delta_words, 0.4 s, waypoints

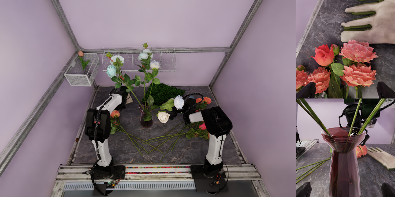R 102 710 478, -100 -1 -5, -5 2 100, 92. L -268 767 528, -54 81 23, 78 37 50, 82. Camera 880, 0 78 63, 100 0 0

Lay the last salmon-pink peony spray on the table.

R right 1 down 1 near 4 tipaway 0 open 1 L right 2 up 7 away 3 tipaway 1 open 1
